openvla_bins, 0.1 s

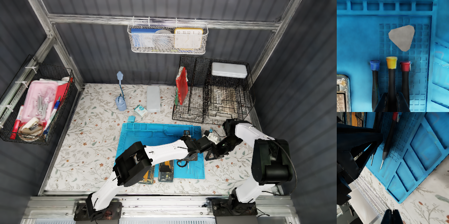R 196 231 884, -62 64 46, 68 14 72, 0. L 89 225 942, -1 26 97, 100 3 0, 8. Camera 932, 3 -57 -82

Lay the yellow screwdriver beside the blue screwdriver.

128 128 128 128 128 128 0 128 128 128 128 128 128 0
